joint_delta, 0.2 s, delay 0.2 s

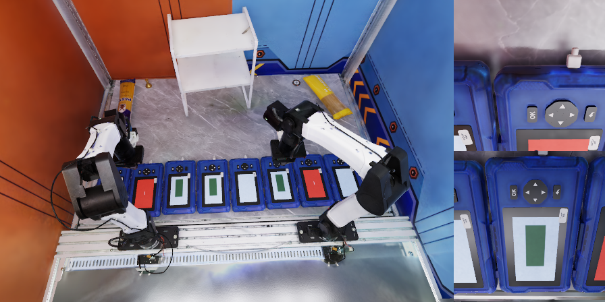R joints 36 87 75 -79 -1 35, 206 -157 154, -2 -1 -100, 0 -100 1, 0. L joints 14 88 59 -61 1 14, 246 366 82, -1 -1 -100, 2 -100 1, 0. Camera -179 48 912, 50 -2 -87, -4 -100 0

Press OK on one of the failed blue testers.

L498512452560497500500
